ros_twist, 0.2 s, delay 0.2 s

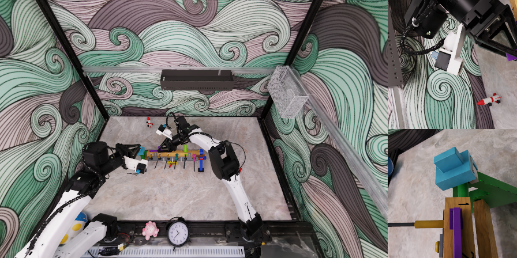R 380 123 128, -25 87 -43, 87 0 -50, 35. L 283 186 284, 78 -51 -36, -28 23 -93, 17. Camera -134 -53 896, 65 -1 -76, 0 -100 1

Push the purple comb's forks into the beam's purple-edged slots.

right_twist: {linear: {x: 0.015, y: -0.095, z: 0.041}, angular: {x: 0.00, y: 0.00, z: 0.00}}
right_gripper: {position: 0.036}
left_twist: {linear: {x: 0.125, y: 0.007, z: 0.039}, angular: {x: -0.47, y: 0.31, z: 0.30}}
left_gripper: {position: 0.016}
